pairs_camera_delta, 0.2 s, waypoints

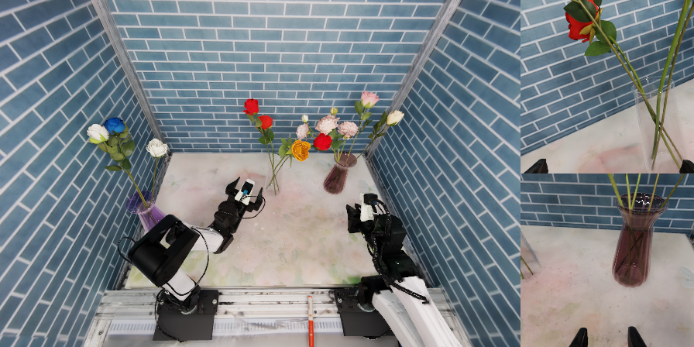R 338 124 778, -11 -52 84, 99 -8 8, 28. L -43 47 838, 34 -73 59, 90 43 1, 92. Camera 876, 1 -65 -76

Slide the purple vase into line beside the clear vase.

R: position x=+0 y=+0 z=+0 rotation rx=-0.1 ry=+0.0 rz=+0.0 grip=+1 | L: position x=-38 y=+0 z=-17 rotation rx=+2.5 ry=-2.8 rz=-11.3 grip=+1
